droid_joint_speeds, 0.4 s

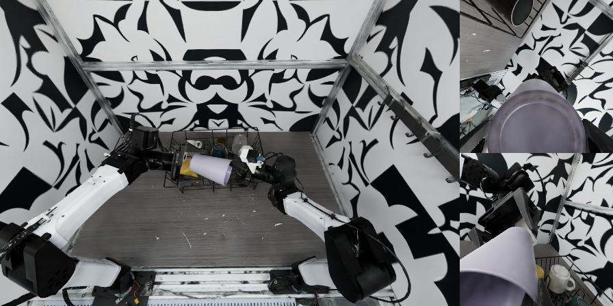R joints 19 82 41 50 -52 -7, 320 -56 294, 32 94 11, 91 -33 26, 5. L joints -21 85 74 -27 60 -92, 302 37 292, 7 -95 -31, 62 -21 76, 92. Camera -52 -56 802, 62 -1 -78, -1 -100 1

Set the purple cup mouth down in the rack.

[0.00, 0.00, 0.00, 0.00, 0.00, 0.00, 1.00, 0.00, 0.00, 0.00, 0.00, 0.00, 0.00, 0.04]
